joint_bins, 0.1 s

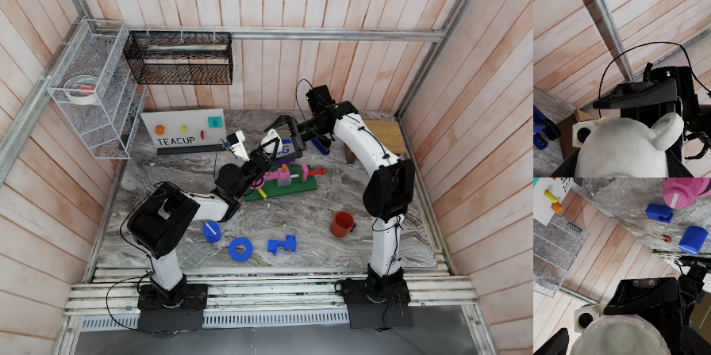R joints 21 119 115 -58 -61 86, 384 0 251, -11 90 -43, -79 -34 -51, 89. L joints -37 101 42 72 2 -61, 382 3 257, 75 -62 23, -48 -25 84, 61. Camera -180 50 950, 54 -3 -84, -3 -100 2

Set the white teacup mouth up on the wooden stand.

128 128 128 129 128 129 244 128 128 128 128 128 128 151
